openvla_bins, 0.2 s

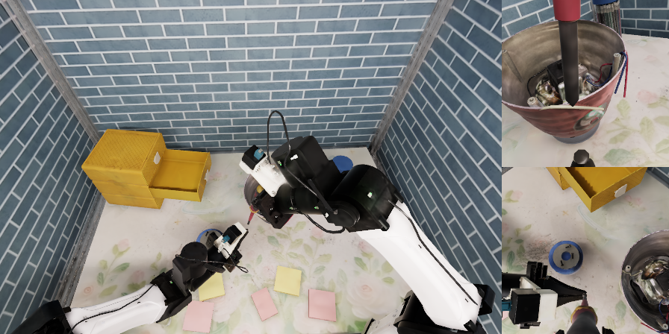R 20 71 566, -53 14 84, 64 -58 50, 22. L -21 187 733, 67 -42 61, 69 66 -30, 3. Camera 861, -1 -65 -76

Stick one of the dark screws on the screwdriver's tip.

128 128 128 128 128 128 0 128 128 129 128 128 128 0
